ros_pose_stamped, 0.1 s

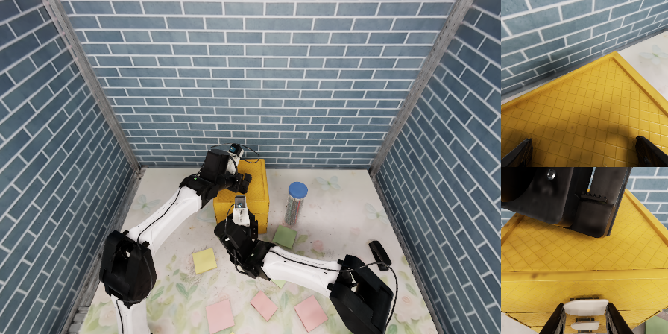R 376 39 193, 94 4 -33, 4 -100 1, 37. L 509 58 236, 73 -37 -58, -45 -89 0, 93. Camera -65 0 888, 68 1 -73, 2 -100 0
right_pose: {position: {x: 0.3761, y: 0.0388, z: 0.1927}, orientation: {x: -0.816, y: -0.020, z: -0.577, w: 0.010}}
right_gripper: {position: 0.0366}
left_pose: {position: {x: 0.5090, y: 0.0579, z: 0.2361}, orientation: {x: 0.865, y: -0.206, z: 0.445, w: 0.106}}
left_gripper: {position: 0.0932}

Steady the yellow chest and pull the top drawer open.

right_pose: {position: {x: 0.3793, y: 0.0415, z: 0.1936}, orientation: {x: -0.816, y: -0.024, z: -0.577, w: 0.019}}
right_gripper: {position: 0.0262}
left_pose: {position: {x: 0.5012, y: 0.0638, z: 0.2179}, orientation: {x: 0.879, y: -0.206, z: 0.420, w: 0.098}}
